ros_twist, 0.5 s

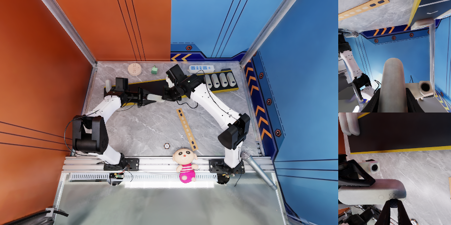R 349 63 189, 12 53 -84, 12 -85 -51, 11. L 350 122 180, 7 -98 -18, 99 4 16, 34. Camera 5 33 853, 36 0 -93, 2 -100 0

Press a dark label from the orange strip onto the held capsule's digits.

right_twist: {linear: {x: 0.006, y: 0.016, z: -0.024}, angular: {x: 0.00, y: 0.00, z: 0.00}}
right_gripper: {position: 0.000}
left_twist: {linear: {x: 0.000, y: 0.000, z: -0.001}, angular: {x: 0.00, y: 0.00, z: 0.00}}
left_gripper: {position: 0.015}
